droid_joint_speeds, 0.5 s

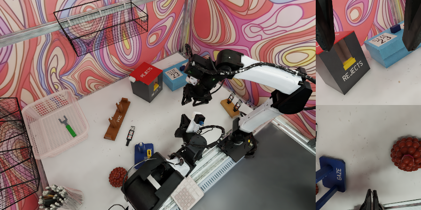R joints 37 77 85 -78 -5 66, 211 -128 237, 21 28 -94, -45 -82 -34, 50. L joints -82 104 41 61 -53 18, 196 -95 175, 88 -48 -3, -46 -82 -34, 3. Camera -49 218 805, 48 -33 -81, -59 -81 -1

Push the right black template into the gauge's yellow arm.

[0.00, 0.00, 0.00, 0.00, 0.00, 0.00, 0.45, 0.26, -0.78, -0.01, -1.35, 0.47, -0.26, 0.79]
